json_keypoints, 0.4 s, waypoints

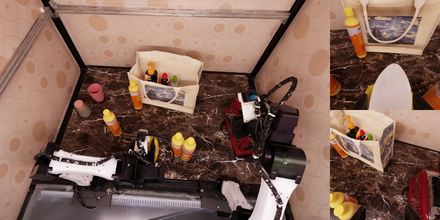R 201 -266 410, 77 27 -58, 34 -94 0, 49. L 157 53 233, 92 -9 -38, -10 -100 0, 56. Camera -119 -42 977, 50 3 -87, 6 -100 0
{"right": {"points": [108.6, -299.3, 479.4, 189.2, -233.9, 410.0, 212.7, -298.8, 410.4]}, "left": {"points": [46.8, 63.8, 278.3, 153.5, 14.8, 233.0, 161.0, 90.3, 232.7]}}

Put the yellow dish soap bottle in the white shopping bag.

{"right": {"points": [108.8, -300.9, 479.0, 189.4, -234.9, 410.1, 212.9, -299.7, 410.0]}, "left": {"points": [46.1, 64.4, 278.4, 155.7, 42.2, 233.7, 157.8, 62.1, 233.6]}}
